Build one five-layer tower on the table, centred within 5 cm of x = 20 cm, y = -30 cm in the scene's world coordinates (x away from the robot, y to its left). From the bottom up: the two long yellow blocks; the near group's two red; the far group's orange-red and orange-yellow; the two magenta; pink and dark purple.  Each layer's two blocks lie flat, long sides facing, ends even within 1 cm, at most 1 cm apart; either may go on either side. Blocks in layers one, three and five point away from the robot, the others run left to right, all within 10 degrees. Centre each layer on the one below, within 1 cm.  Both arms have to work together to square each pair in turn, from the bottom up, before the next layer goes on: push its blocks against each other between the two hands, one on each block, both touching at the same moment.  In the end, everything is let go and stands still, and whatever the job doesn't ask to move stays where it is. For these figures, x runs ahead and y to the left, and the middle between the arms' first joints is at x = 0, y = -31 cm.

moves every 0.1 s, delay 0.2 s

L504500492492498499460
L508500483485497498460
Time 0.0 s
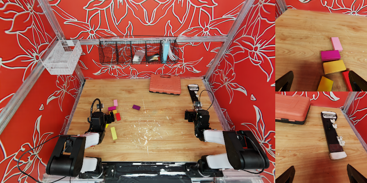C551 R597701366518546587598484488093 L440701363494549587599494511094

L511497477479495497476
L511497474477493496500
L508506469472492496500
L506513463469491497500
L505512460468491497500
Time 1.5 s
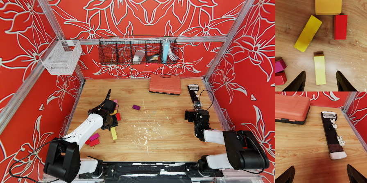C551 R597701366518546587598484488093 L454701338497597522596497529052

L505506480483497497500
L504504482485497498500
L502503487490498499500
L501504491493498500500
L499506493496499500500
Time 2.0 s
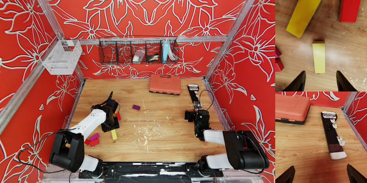C551 R597701366518546587598484488093 L457704332500600503595499531051

L499506494497499500500
L498505493497499501500
L498505493496499501500
L498504492496499501500
L497504492496499501500
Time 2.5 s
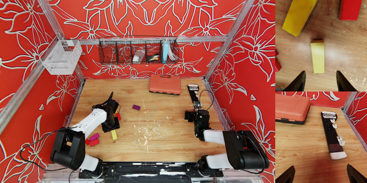C551 R597701366518546587598484488093 L457705332501600502595498532051

L497503493497499501500
L497502493497499501500
L498502493497499501500
L498502494
L498501495
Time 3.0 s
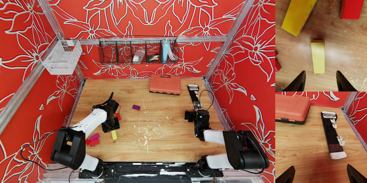C551 R597701366518546587598484488093 L457706332501600501595499532051

L499501496
L499500497
hold
hold
hold
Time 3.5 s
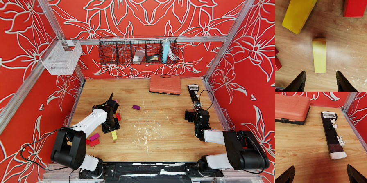C551 R597701366518546587598484488093 L457706331501600499594500533051

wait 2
L500509502
L501516503501500500500
L501518504
L502516507503500499500
L503512509505500499500
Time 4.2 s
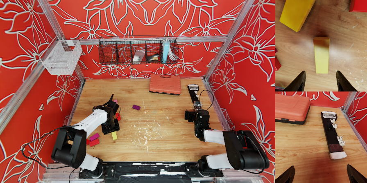C551 R597701366518546587598484488093 L456709329500600496594502533051

L503511508504500499500
L502511507503500499500
L502507508503500499500
L502506507503500499500
L502506506503500499500
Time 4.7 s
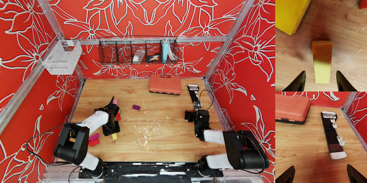C551 R597701366518546587598484488093 L456714329499600496594502533051

L502508504
L501508504
L502505505
L502502506
L502500506
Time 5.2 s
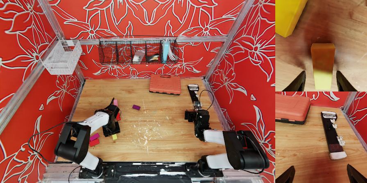C551 R597701366518546587598484488093 L456717329499600496594502533051

L502500505
L502500504
L502500504
L501500504
L501500503
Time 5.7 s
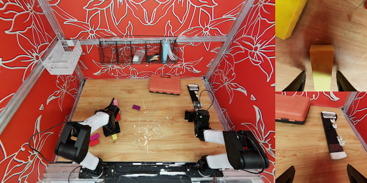C551 R597701366518546587598484488093 L456718329500600498594501533051

hold
hold
hold
hold
R491502491493496502460 L500500500499500500463
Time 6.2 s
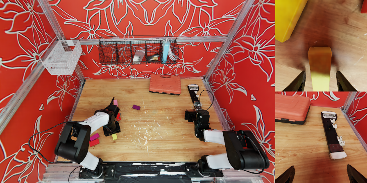C551 R597701366518546587598484488093 L457718330500600499594500533051

R482504482485493503460 L500501500499500500463
R474504475479490505460 L500500500500500500481
R470505473476489507478 L500500500500500500487
R470512469472490509488 L499494498499500500487
R470519464469490510500 L499488497498500501487
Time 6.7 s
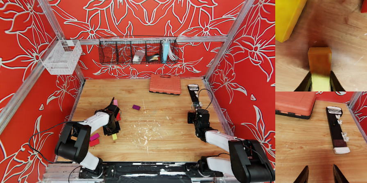C551 R593700362511554583599485496039 L457718330500600499594500533028

R470519461468491511500 L500479499
R470515461469492512500 L500471501500500500490
R470511461471493513500 L509465502502502500490
R470509461471494514500 L516462500502504499490
R469510461471495515500 L528470497502505500490
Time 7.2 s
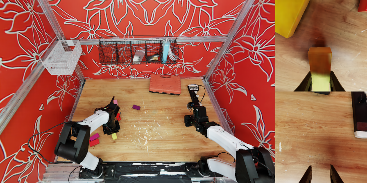C551 R582704352495579562599497511033 L457714330500600497594501533028

R469510461471496516500 L537478494501506500490
R468508461471497517500 L541486493500505500490
R469506461472497517500 L542490494500504500490
R468504462472498518500 L542494497500503500490
R468502462473499518500 L543496496500503500490
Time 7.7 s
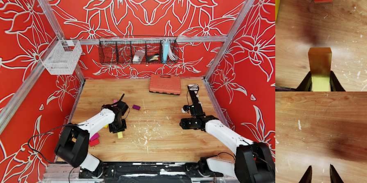C551 R572707340478592534597518514033 L470706329500600498597500523028

R467501463473501519500 L543495497501503500490
R467500463473502519500 L544495498501503500490
R476498473480502515500 L544495498501503500490
R484495483487501510500 L544495498501503500490
R491493490493500506500 L543496497501504500490
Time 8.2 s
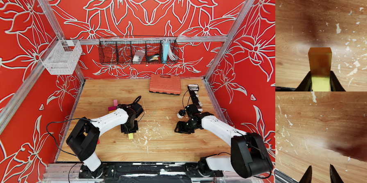C551 R561709329460591506592540505033 L488706327500600498599501515028

R494494494495500504500 L542496496500504500490
R495495495496500503500 L542497496500504500490
R496495495496500502500 L542498496500504500490
R497496496497500501500 L528498497
R498498496 L524502497500503500490
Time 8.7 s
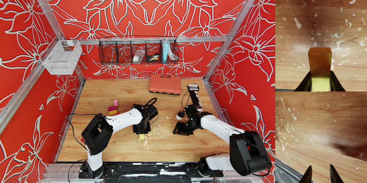C551 R559709327455589501589545501033 L506707326500600499600500507029

R499500497 L520505497
L523507498500503501490
L518504498
L512505499
L506506501
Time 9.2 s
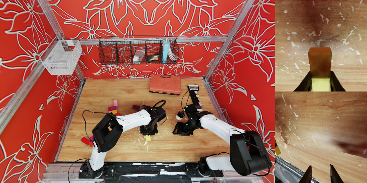C551 R558708326454589499589546500033 L516710325499600498600501502029

L505508502
L504510501
L503511501
L502511500
L502511499
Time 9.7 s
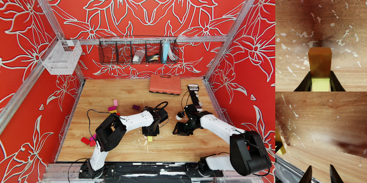C551 R558708326454589499589546500033 L518713325499600498600501501029

L501511498
L501508498
L501506498
L501503498
L500503498
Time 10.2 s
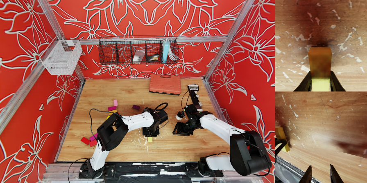C551 R558708326454589499589546500033 L518716325499600498600501501029

L500503498
L499503498
L499502498
L499501499
hold
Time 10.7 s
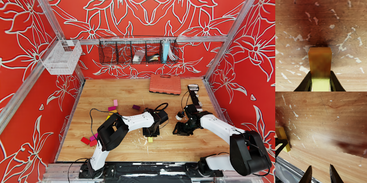C551 R558708326454589499589546500033 L518716325499600498600501501029

hold
hold
L500499501501500500514
L501498501501500499507
L501488501502500497500
L502478502504500495500
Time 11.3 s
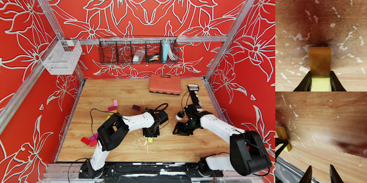C551 R558708326454589499589546500033 L518717325499600498600501501034

L501466501503500497500
L502454502502500498500
L492452506
L481455509
L465466510501503499500
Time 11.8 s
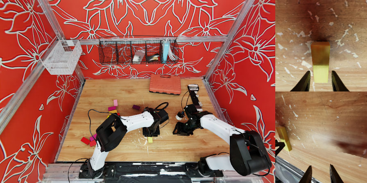C551 R558708326454589499589546500033 L519712325500600498600500501035

L457475514501504500500
L452484515500506501516
L454488515500508500516
L456489515501509499509
L458488515502510498500
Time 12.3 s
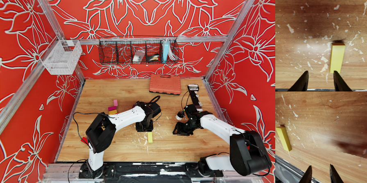C551 R558708326454589499589546500033 L507704329500600498600500502046

L460487516503510498500
L461487517503511497500
L461488518503511497500
L460489518503511498500
L460489517503511498500
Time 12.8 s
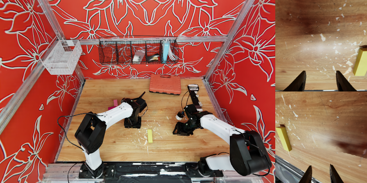C551 R558708326454589499589546500033 L489704335499600496600501496050

L461489517503511498500
L460489517504511498500
L460489517504511498500
L459490516504511498500
L460490516504511499500
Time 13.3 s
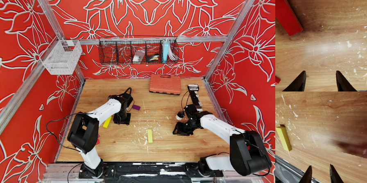C551 R558708326454589499589546500033 L472703341499600495599500490050

L459490516503511499500
L460490516503511499500
L461490517504511499500
L465491517504511499500
L474491516504510499500
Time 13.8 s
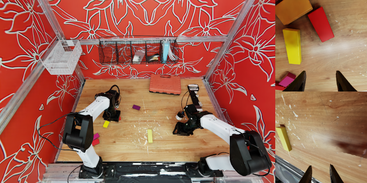C551 R558708326454589499589546500033 L456703346500600495599499484050

L480494515503509499500
L484498513503508499500
L485501512503507499500
L487500511503506499500
L489500511503505499500
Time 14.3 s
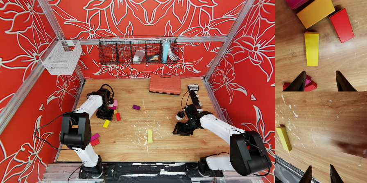C551 R558708326454589499589546500033 L446703349500600495597499477050

L493499509503504500500
L495500509503503500500
L497502508503503499500
L498504507503502499500
L498505505503502499500
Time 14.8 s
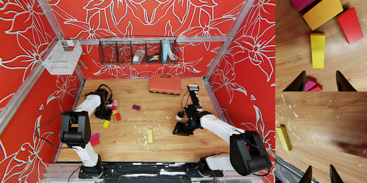C551 R558708326454589499589546500033 L443705350500600496597499474050

L498503504
L498501503
L498499504
L498499503
L498499502
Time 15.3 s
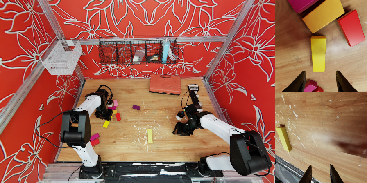C551 R558708326454589499589546500033 L443707351500600497596499473050

L498499502
L498499502
hold
hold
hold
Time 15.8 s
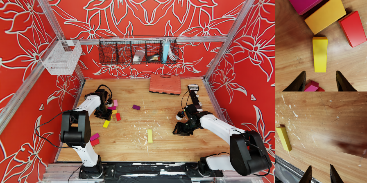C551 R558708326454589499589546500033 L442707352500600498596499472050

hold
L501508502
L501515504
L501517504
L501518504
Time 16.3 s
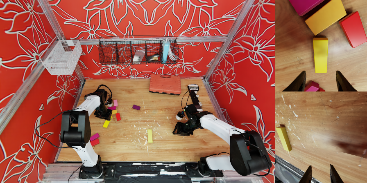C551 R558708326454589499589546500033 L442707352500600499596500472051

L501516503
L501514502
L501513502
L501509502
L501509502
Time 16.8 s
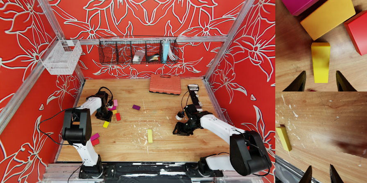C551 R558708326454589499589546500033 L442713352500600498596500472051

L501509501
L501511499
L501510499
L501507500
L501504501
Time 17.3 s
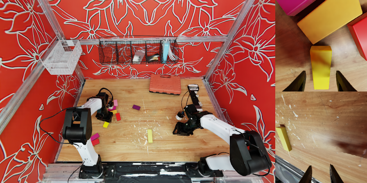C551 R558708326454589499589546500033 L442716352500600499596500472051

L501503501
L501503500
L501503499
L501503499
L501502499
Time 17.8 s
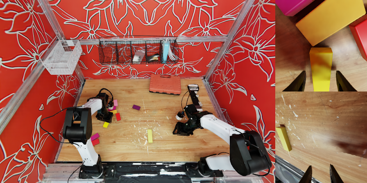C551 R558708326454589499589546500033 L442717352500600499596500472051

hold
hold
hold
L500500500499499500464
L500501500499499500464
L500500500500500500481
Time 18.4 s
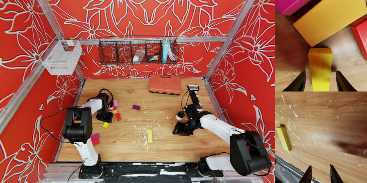C551 R558708326454589499589546500033 L442718352500600499596499472043

L500499500500500500487
L500493499499500500487
L500487497499500500487
L500478499
L500470502
L507463502502499500490
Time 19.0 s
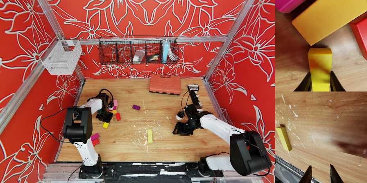C551 R558708326454589499589546500033 L442717351500600497596499472029

L513459499503497500490
L524465491503496500490
L534471487503495500490
L539479484502494500490
L539485482502492500490
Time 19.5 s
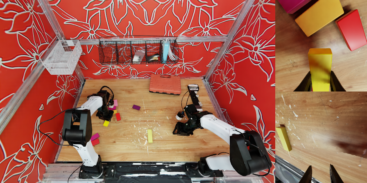C551 R558708326454589499589546500033 L446709351500600496596499473029

L537489481501490500490
L536491480501490500490
L536491481502490500490
L537491482503490500490
L537490482503489500490
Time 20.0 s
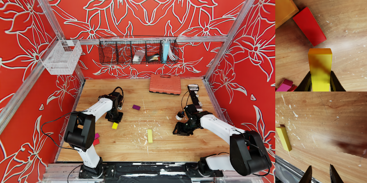C551 R558708326454589499589546500033 L462707345500600496597499477029

L537490483503489499490
L536491484503489499490
L536491485503489499490
L538491486503490499490
L539491487503490499490
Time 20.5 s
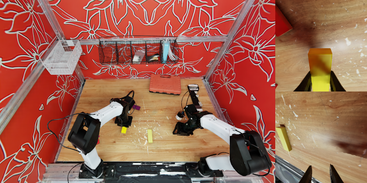C551 R558708326454589499589546500033 L478707337499600496599500484029

L540492489503490499490
L540494489502489500490
L539497488502489500490
L538498487502490500490
L525497492502491500490
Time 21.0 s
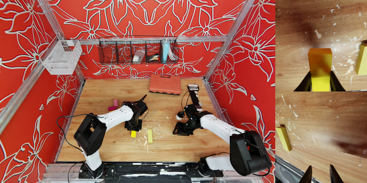C551 R558708326454589499589546500033 L494707330500600497600500491029

L523501495502492500490
L521504497502493499490
L522506497502494499490
L518503498503495499490
L514503501503496498490
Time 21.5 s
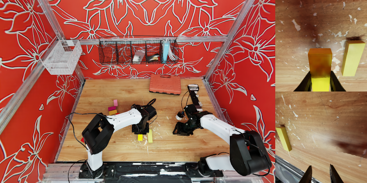C551 R558708326454589499589546500033 L503710326498600496600502498029

L510503504504497498490
L508505505503498498490
L506507503
L504508501
L503509500
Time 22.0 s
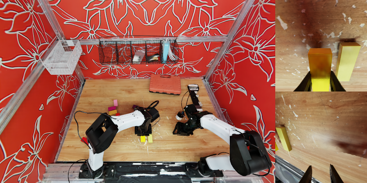C551 R558708326454589499589546500033 L507713325500600497600500501029

L502509499
L502508499
L502505499
L502503499
L501501498
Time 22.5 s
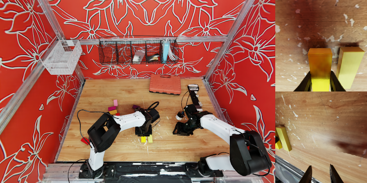C551 R558708326454589499589546500033 L507716326500600497600500501029

hold
L500500498
hold
hold
hold
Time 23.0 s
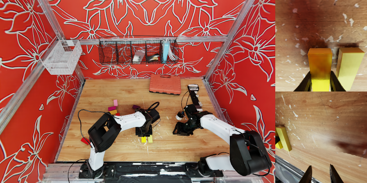C551 R558708326454589499589546500033 L508716326500600497600500501029

hold
L498499501
hold
L499498501501500500514
L500497502501500500507
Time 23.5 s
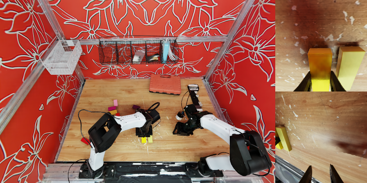C551 R558708326454589499589546500033 L508717325500600497600500502029

R490501501505499496500 L502488502503500498500
R480502502510498490500 L503478503504500495500
R473503503515498486500 L503466502503500496500
R473502507518502485500 L502456501501500498500
R476502513520506484500 L490466500
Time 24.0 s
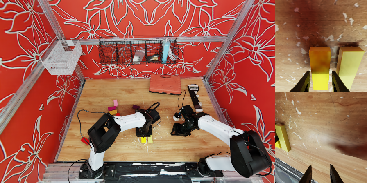C551 R553709324459591500591541508033 L508715325500600499600500502036

R477502516521508484500 L478478500499500501500
R477502517522510484500 L466491498
R476502519523511485500 L461498498498501502500
R475500522523512487500 L469507500
R476497524523512490500 L480511501
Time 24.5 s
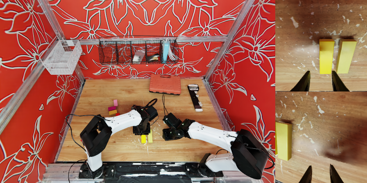C551 R541712322478596517596519520033 L503707325501600499600499503036

R480495524521511492500 L489512502501503499500
R486497521517510495500 L497510505502503498500
R490498518513508497500 L502507506502502497500
R492499516510507499500 L503506507502502497500
R492499514509506500500 L502508505
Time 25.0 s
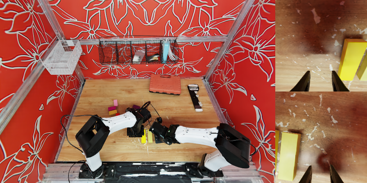C551 R533715324492593536598501517033 L494712323497600497600503503036

R490498512508505500500 L501509504
R490499511508504500500 L500511503
R489499511507504500500 L500512503
R492497511507503501500 L500510502
R494495510506503501500 L500506502
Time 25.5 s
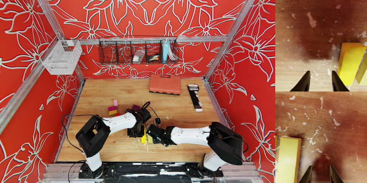C551 R531718325496591541599498514033 L495715324499600499600501502036

R496495509505503501500 L500504502
R497495508505503501500 L499503502
R498495508504503500500 L499503502
R498495508504502500500 L499503501
R498496507503502500500 L499503501
